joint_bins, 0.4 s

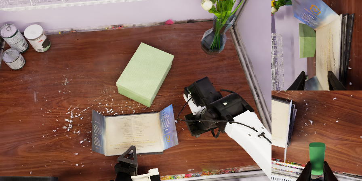R joints 26 79 65 -67 1 6, 234 -192 139, 15 6 -99, 33 -94 -1, 23. L joints -89 96 25 25 -67 40, 154 20 71, 92 -27 -30, -32 -2 -95, 43. Camera 9 -6 874, 43 2 -90, 1 -100 -2

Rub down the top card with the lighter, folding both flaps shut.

157 132 154 120 135 147 0 129 127 126 132 130 131 0
